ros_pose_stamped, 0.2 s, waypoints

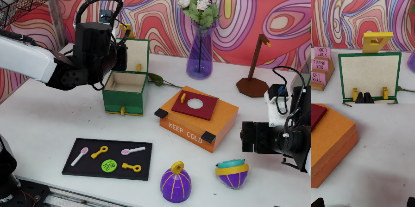R 250 -268 101, 71 21 -67, 25 -97 -3, 92. L 383 152 210, 97 10 -21, 10 -100 0, 0. Camera -243 -130 566, 74 20 -64, 26 -97 0
right_pose: {position: {x: 0.2499, y: -0.2680, z: 0.1008}, orientation: {x: -0.906, y: -0.111, z: -0.402, w: 0.065}}
right_gripper: {position: 0.0918}
left_pose: {position: {x: 0.3825, y: 0.1521, z: 0.2100}, orientation: {x: -0.777, y: -0.038, z: -0.628, w: 0.032}}
left_gripper: {position: 0.0000}

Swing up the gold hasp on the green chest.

right_pose: {position: {x: 0.2127, y: -0.2530, z: 0.1038}, orientation: {x: -0.918, y: -0.161, z: -0.351, w: 0.095}}
left_pose: {position: {x: 0.3831, y: 0.1411, z: 0.2237}, orientation: {x: -0.768, y: -0.054, z: -0.636, w: 0.045}}
